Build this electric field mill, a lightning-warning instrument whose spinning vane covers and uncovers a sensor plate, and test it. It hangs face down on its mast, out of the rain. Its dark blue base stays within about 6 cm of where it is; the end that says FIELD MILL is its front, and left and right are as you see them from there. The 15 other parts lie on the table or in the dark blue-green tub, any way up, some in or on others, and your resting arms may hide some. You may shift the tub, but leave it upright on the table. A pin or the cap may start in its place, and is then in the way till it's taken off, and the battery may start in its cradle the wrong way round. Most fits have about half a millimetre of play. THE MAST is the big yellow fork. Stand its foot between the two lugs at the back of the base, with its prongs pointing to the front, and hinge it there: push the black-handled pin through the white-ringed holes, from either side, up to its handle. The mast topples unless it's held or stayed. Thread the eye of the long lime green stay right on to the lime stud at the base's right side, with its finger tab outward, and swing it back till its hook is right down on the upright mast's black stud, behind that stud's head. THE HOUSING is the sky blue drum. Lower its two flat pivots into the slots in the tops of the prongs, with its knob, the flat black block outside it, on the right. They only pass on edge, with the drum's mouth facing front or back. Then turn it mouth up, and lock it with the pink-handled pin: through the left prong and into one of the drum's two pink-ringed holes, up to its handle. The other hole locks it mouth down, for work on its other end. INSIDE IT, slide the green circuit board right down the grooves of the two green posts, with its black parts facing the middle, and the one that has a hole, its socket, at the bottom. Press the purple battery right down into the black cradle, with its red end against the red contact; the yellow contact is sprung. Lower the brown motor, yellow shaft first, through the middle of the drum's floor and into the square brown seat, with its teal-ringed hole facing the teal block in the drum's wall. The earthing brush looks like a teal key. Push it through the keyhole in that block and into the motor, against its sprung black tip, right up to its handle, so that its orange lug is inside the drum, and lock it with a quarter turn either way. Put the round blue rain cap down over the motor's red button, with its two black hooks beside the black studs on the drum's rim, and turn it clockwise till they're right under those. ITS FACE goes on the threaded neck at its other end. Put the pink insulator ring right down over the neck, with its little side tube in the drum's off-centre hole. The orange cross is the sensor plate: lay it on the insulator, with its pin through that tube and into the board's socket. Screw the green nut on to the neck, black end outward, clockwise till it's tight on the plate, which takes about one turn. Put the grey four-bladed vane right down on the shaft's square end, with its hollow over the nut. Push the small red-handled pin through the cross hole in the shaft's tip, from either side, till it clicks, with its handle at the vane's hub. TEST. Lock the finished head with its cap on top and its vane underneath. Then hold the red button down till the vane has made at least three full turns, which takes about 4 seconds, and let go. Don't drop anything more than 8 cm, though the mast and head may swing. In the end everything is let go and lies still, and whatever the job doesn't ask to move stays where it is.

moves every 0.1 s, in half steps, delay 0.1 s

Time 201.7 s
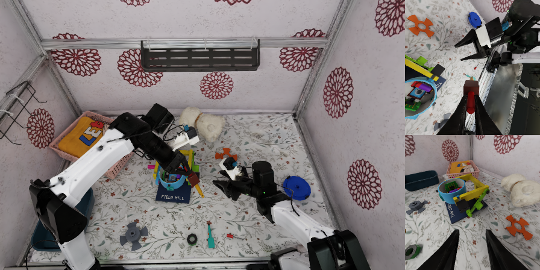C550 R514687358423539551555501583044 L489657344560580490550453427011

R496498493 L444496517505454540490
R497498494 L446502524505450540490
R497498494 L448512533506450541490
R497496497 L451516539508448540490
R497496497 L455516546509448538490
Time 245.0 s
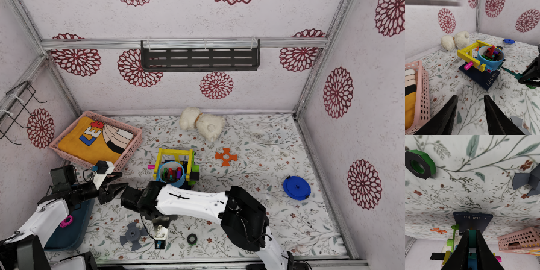C550 R470704331506594535400505503009 L430686353574538556560501420045

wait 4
R501496504
R504496510
R503496511
R501496513
R501494516
R501494521
R501494521
R498494524
R497494525
R494494523
R494492525
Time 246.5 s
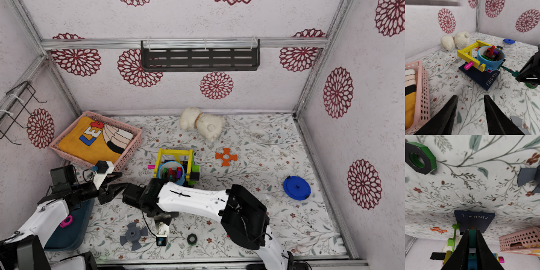C550 R471704334507594535400506504009 L430686353574538556560501420045

R492492527
R492494527
R492496527
R492498527
R494500525
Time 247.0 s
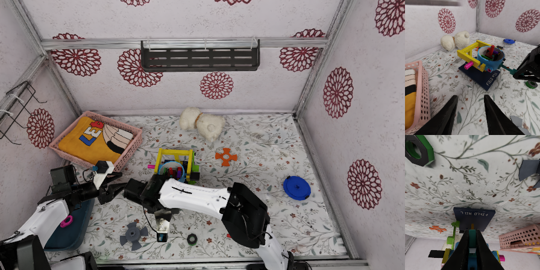C550 R471702336506594535400505503009 L430686353574538556560501420045

R495500527
R495502530
R495504527
R495502532
R496502537
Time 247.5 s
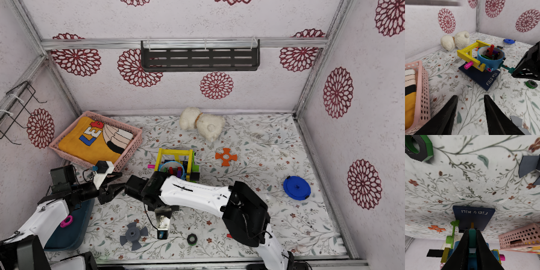C550 R471702338505594534400505502009 L430686353574538556560501420045

R496502537
R498502535
R496504534
R496504534
R500500500500500500491
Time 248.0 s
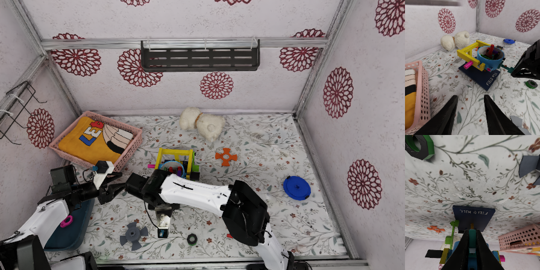C550 R471702338505594532400505502009 L430686353574538556560501420045

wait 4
R498502507504502502491
R495504513507504502491
R495506513507504502491
R498504518507504502491
R498504524508504500491
R499502525508504500491
R499502531508504500491
R501500538510506502491
R501498544511506500491
R500496547511506500491
R499498542511504500491
R501498541511504500491
R501498541511504500491
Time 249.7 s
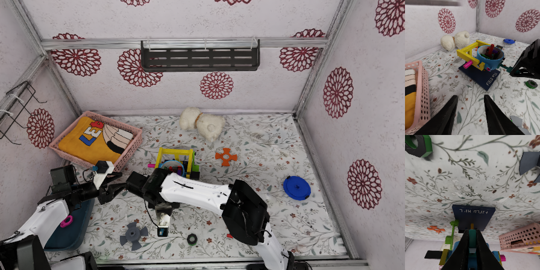C550 R471702339505594533400504502009 L430686353574538556560501420045

R501498541511504500491
R501498541511504500491
R501498541511504500491
R500500500500500500491
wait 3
R497502486
R496504473
R495504463
R495504460
R495500460
R492498455
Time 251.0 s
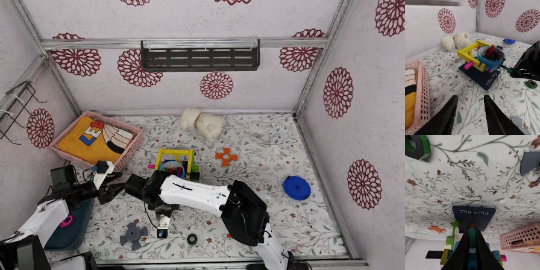C550 R471703339505594535400504504009 L430686353574538556560501420045

R493498452497496503491
R491500447497496503491
R491500445496496501491
R491498442494496503491
R491498439493494501491
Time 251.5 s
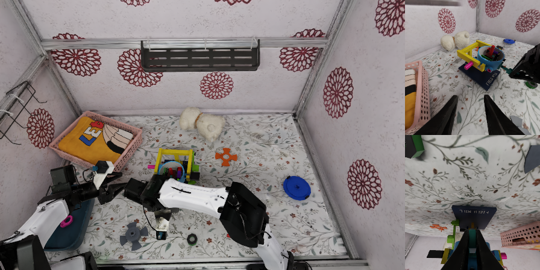C550 R470703339506592539400504507009 L430686353574538556560501420045

R493500438491494503491
R491496439490494501491
R493496440489492503491
R493494438487492501491
R493496438487492501491
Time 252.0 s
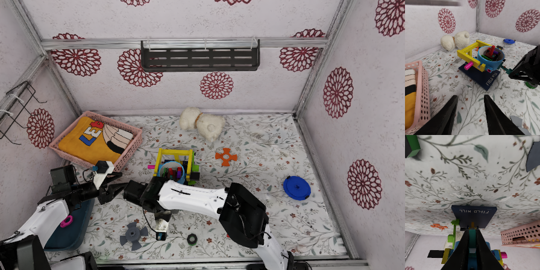C550 R470704339507591541400504507009 L430686353574538556560501420045

R493494438487492501491
R494494439487492501491
R494496439487492501491
R493492443483490502491
R493488449480488502491
R494486453476486504491
R494484456473486504491
R494484462474486502491
R494486467477488502491
R493488473483488502491
R493490479486490503491
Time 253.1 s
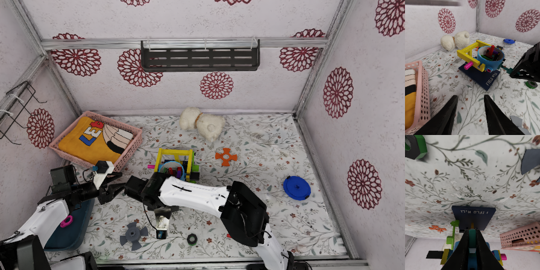C550 R470703339505593535400504504009 L430686353574538556560501420045

R491492476487490504491
R489492474487492504491
R488494473489492503491
R489492474490494504491
R488494473490494504491
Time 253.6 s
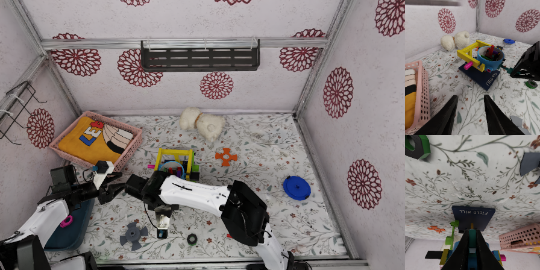C550 R471702339505594534400504503009 L430686353574538556560501420045

R488494473490492504491
R491494479491494503491
R492496480493494504491
R493496481494496503491
R493498481494496503491
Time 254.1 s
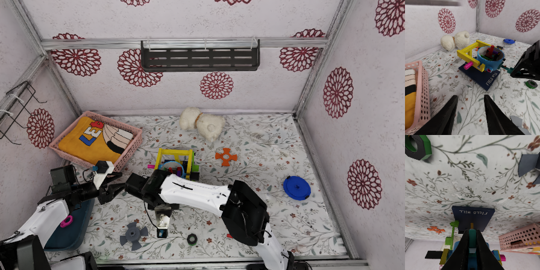C550 R470702338505594533400504503009 L430686353574538556560501420045

R495498483494496503491
R492498463494496503491
R491498447494496503491
R490500435496496501491
R492500428496496501491
R496502435
R500502445
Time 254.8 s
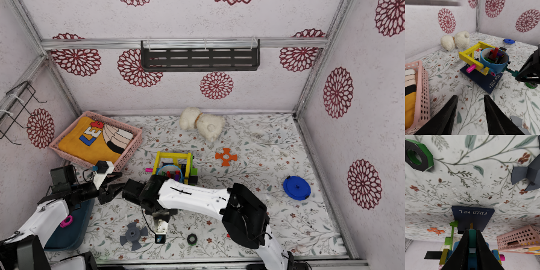C550 R469702332503595532400503501009 L430686353574538556560501420045

R504502458
R506502466
R506502466
R506504463
R506504466
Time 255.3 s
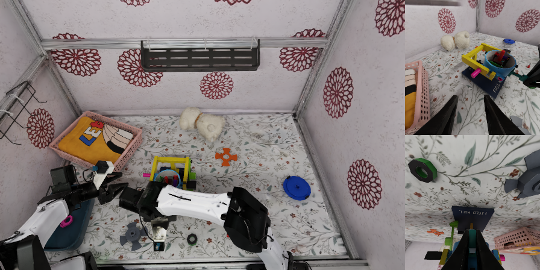C550 R468702328502595532400503500009 L430686353574538556560501420045

R506504466
R506504469
R508504473
R509504475
R509504478
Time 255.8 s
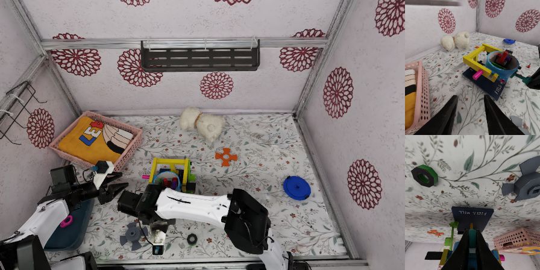C550 R468702323502596530400503498009 L430686353574538556560501420045

R510502502503506500491
R512504519506510500491
R514504526509510497491
R514504523509510497491
R511502520507508499491
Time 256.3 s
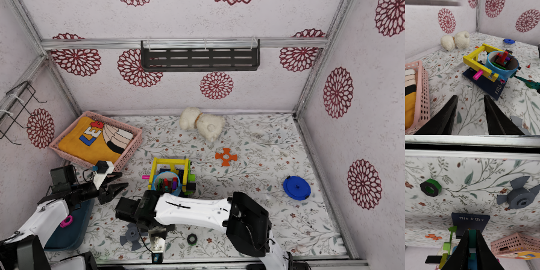C550 R467702320501596527400502497009 L430686353574538556560501420045

R511502517506506497491
R507498516504504499491
R503496509
hold
hold
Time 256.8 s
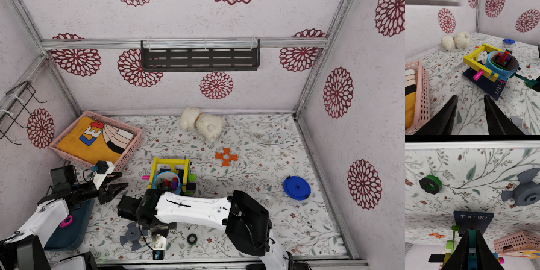C550 R469703322503596530400503500009 L430686353574538556560501420045

hold
R498498504503500500491
R500498511
R501498516
R502500520503502500491
R501500524
R504500524
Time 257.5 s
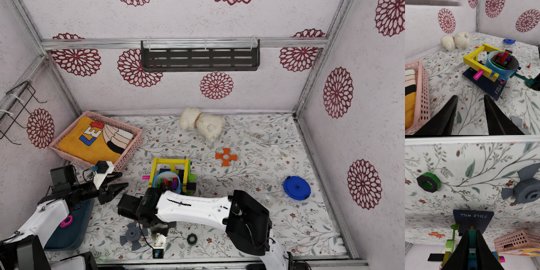C550 R468702324502595531400502501009 L430686353574538556560501420045

R504500524504500499491
R505500526
R507502527504500496491
R508502520503498494491
R508502520503498494491
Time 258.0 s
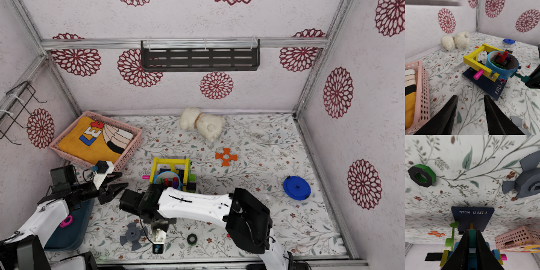C550 R468702328501595532400500502009 L430686353574538556560501420045

R508502523503498494491
R509502527504500493491
R509504530506500494491
R508504531506500494491
R509504533506500494491
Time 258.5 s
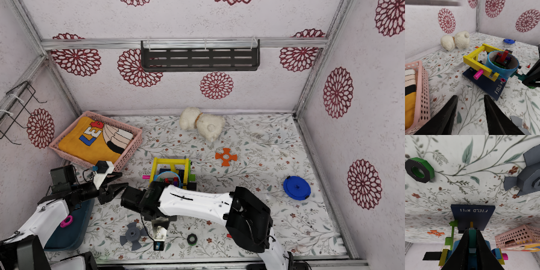C550 R468702330500594533400500502009 L430686353574538556560501420045

R511504534506500494491
R509504536507502493491
R511506537507502493491
R511506534507502493491
R511506537506500492491
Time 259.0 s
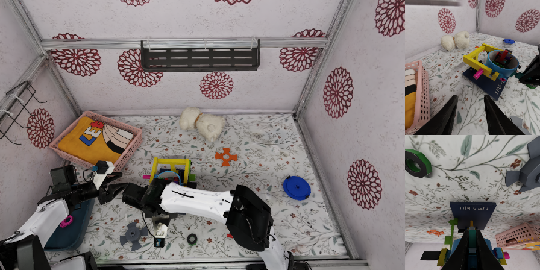C550 R468702332500594534400499503009 L430686353574538556560501420045

R511504537506500492491
R511504537506500492491
R500500500500500500491
R500500500
hold
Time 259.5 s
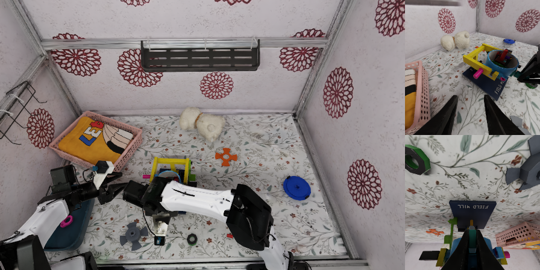C550 R468701333499594533400498502009 L430686353574538556560501420045

hold
R501500504
R501500504
R501496510499500499491
R500494514497500497491
R500492517494500497491
R500492523
R499498525502500496491
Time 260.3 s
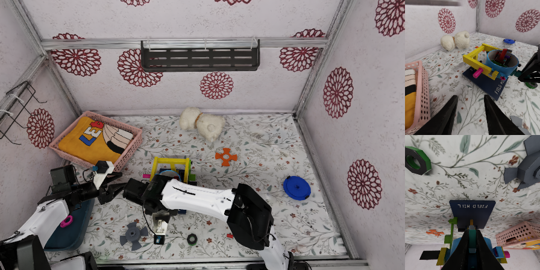C550 R468699333498595531400497504009 L430686353574538556560501420045

R502502528506498494491
R501502535509500495491
R502500540511500495491
R502500542511502495491
R502498548514502495491
R502496554516502496491
R502496554516502496491
R504496560517502495491
R506496564517502495491
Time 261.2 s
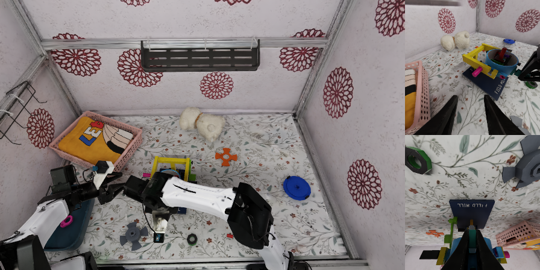C550 R468699334498595530400497503009 L430686353574538556560501420045

R506496564517502495491
R504496568517504495491
R503496569517504495491
R503496569517504495491
R503496572517504498491
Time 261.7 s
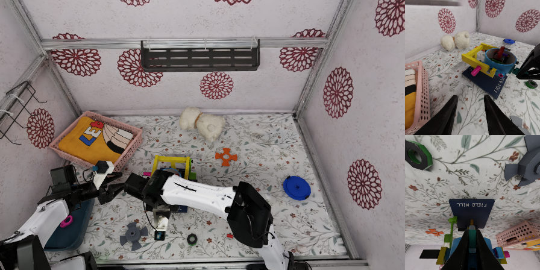C550 R469699335499595530400499502009 L430686353574538556560501420045

R501496574517504498491
R500496572518506499491
R497496572518506499491
R497496572518504499491
R497496572518504499491
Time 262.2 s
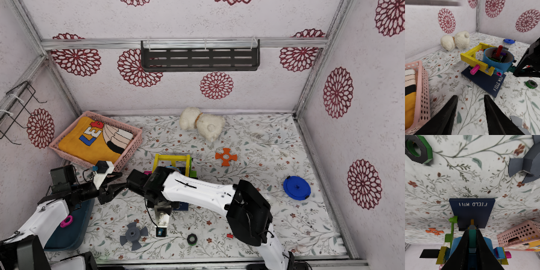C550 R470699338500596529400499502009 L430686353574538556560501420045

R496496576518506499491
R496496579518506502491
R496496576518506502491
R494494578518506502491
R493494579518504502491
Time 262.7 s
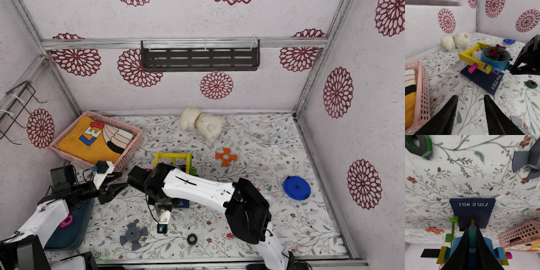C550 R470699341501596529400500502009 L430686353574538556560501420045

R491494575518504502491
R493494576520506503491
R491494578520506503491
R491494575520506503491
R491494572520506503491
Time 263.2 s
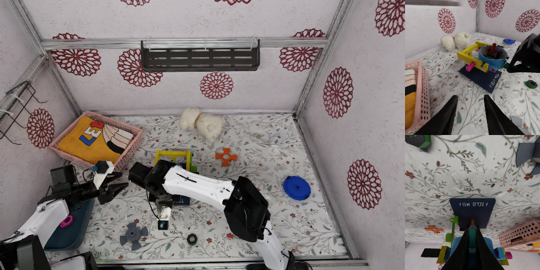C550 R471699343502596529400501502009 L430686353574538556560501420045

R490494568518506505491
R489494566518506505491
R489494563518506505491
R489494563518506505491
R489496563518506505491
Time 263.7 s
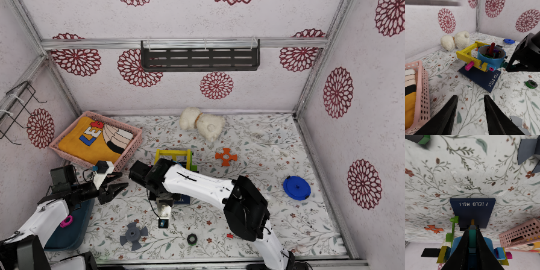C550 R471699344502596529400501502009 L430686353574538556560501420045

R489496563518506505491
R489494563518506505491
R493494554517504509491
R498494541514500514491
R493494542514500523491
R485484545515500530491
R475478549515502541491
R472478549515502547491
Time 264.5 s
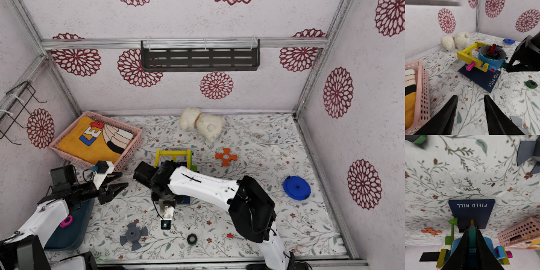C550 R471700344493595530400493501009 L430686353574538556560501420045

R471474547514502555491
R468470547514500558491
R467466546514500561491
R465464545516498563491
R467464540514496561491
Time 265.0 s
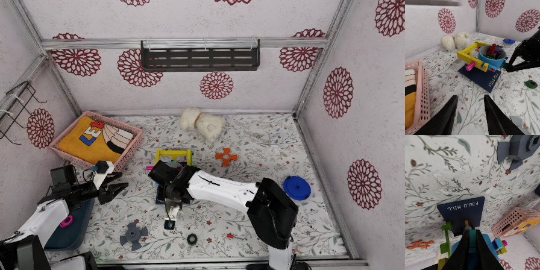C550 R470700344467590530406466500009 L430686353574538556560501420045

R467464535513494560491
R467464529513492560491
R467464523513490560491
R467462521511490561491
R467458518509492561491
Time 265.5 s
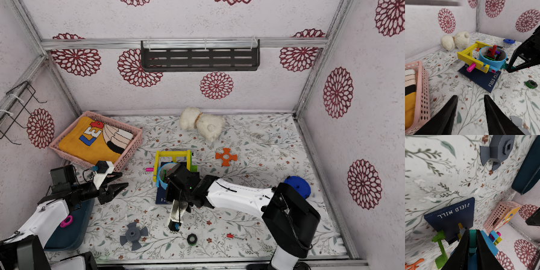C550 R470700343443577528419441497009 L430686353574538556560501420045

R467454515507492562491
R469454511507492562491
R469450511509494564491
R471446511510494565491
R474442511510494565491
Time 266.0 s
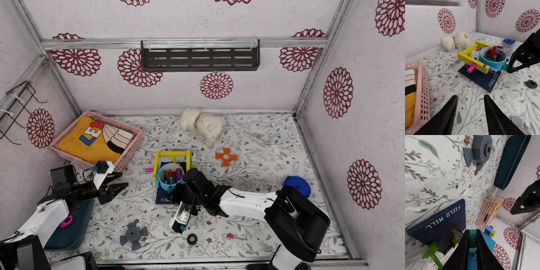C550 R469700342423558526439421495009 L430686353574538556560501420045

R477438514510494568491
R479440512511494567491
R480440508513494568491
R483438508514494567491
R487436507516494568491
